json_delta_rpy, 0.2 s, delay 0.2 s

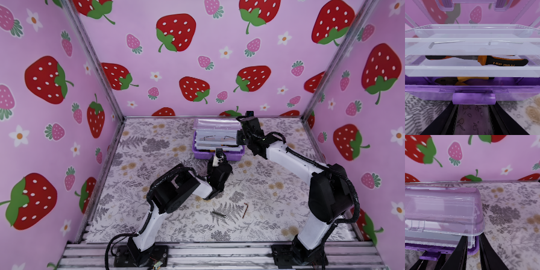R 469 -132 177, 78 1 -62, -1 -100 -3, 19. L 417 -11 51, 95 -7 -30, -7 -100 0, 45. Camera -117 65 880, 64 0 -77, -1 -100 -1

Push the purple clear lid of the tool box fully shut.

{"right": {"position": {"x": -10.8, "y": 2.3, "z": -10.7}, "rotation": {"roll": 0.5, "pitch": -3.3, "yaw": 7.6}, "grip": 0.20}, "left": {"grip": 0.35}}
